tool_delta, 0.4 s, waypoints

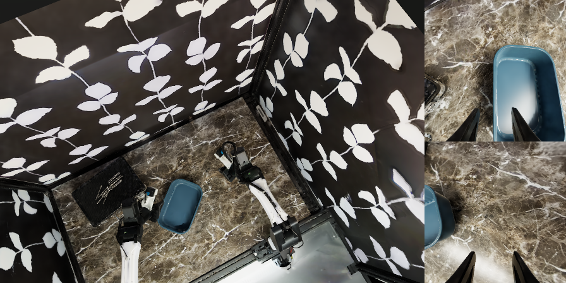R 63 1281 210, -50 83 23, 66 19 73, 41. L -234 1277 53, 38 76 53, 91 -19 -37, 41. Camera 1415, 1 97 25, 100 -1 0

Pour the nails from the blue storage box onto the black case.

done
